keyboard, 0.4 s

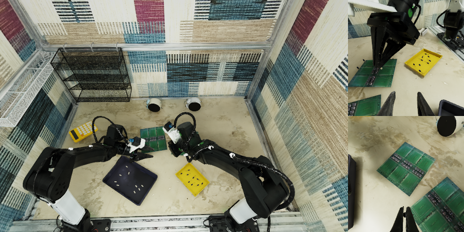R -22 762 457, -55 67 50, 69 2 73, 4. L -112 760 404, 97 25 -4, -7 9 -99, 30. Camera 884, 0 77 63, 100 1 0

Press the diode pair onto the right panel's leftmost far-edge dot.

R> d9 f13 w46 e11 j1 x4 L> a27 f2 s8 i3 e1 j11 x5
